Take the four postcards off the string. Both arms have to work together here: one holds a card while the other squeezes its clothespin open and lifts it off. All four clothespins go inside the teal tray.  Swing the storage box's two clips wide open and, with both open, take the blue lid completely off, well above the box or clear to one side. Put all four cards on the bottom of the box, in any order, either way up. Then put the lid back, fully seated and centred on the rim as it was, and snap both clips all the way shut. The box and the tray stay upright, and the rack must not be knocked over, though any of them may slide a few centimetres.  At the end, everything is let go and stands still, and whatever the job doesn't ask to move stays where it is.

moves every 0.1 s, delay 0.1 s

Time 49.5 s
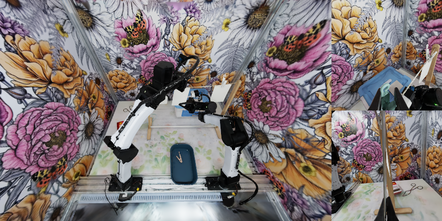C549 R524623370402483495494510599002 L531572368565512575575508435020

R507513515484510507500 L502525473490498505500
R509505519481513509500 L503539480486497507500
R511500521479514511500 L504546484485497508500
R512495521478514512500 L504549485484497508500
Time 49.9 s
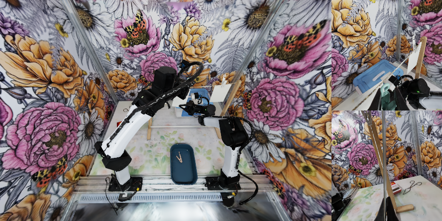C549 R525628373403479506501524597002 L532577357565521573574506433020

R513490519479514512500 L503549483485497507500
R514486518479515513500 L502545481485497506500
R511484512486511510500 L500529487490497504500
R511484513487511510500 L500527488491497504500
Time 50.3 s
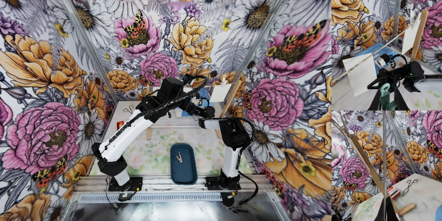C549 R528631378407473525510546588002 L533592350562538568573503432020

R512487514485511511500 L500532487490497504500
R510489510488509509500 L500528489491498504500
R510489509487509510500 L501531487490498504500
R510488510486510511500 L502533486490497504500
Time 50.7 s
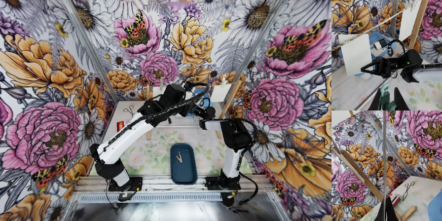C549 R531630382413471539515560579002 L533600345560546565573500432020

R508488506489508509500 L501530487491498504500
R509488507488509510500 L502532485491498505500
R510489509487509511500 L501534485490497505500
R508489507489508510500 L500528488492497504500
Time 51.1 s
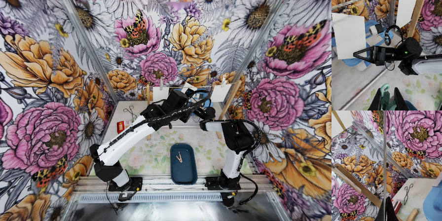C549 R534631385419471551517571568002 L534609340558555560573497432020

R509489507489508511500 L501531486491497505500
R510490507487509512500 L500534485490497505500
R509489505490508510500 L499529487492497504500
R510489505489509511500 L499533485491497505500
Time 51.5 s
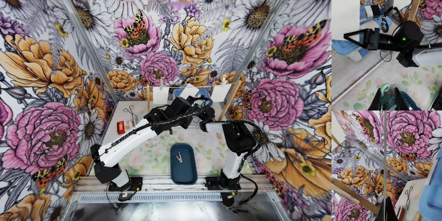C549 R537632388427472563516582555002 L535618334555563555574494433020

R511489506488509512500 L500534484490497505500
R509490505490508510500 L500528487492497504500
R510490505490508511500 L500532484491497505500
R511491506489510513500 L500535483490497506500
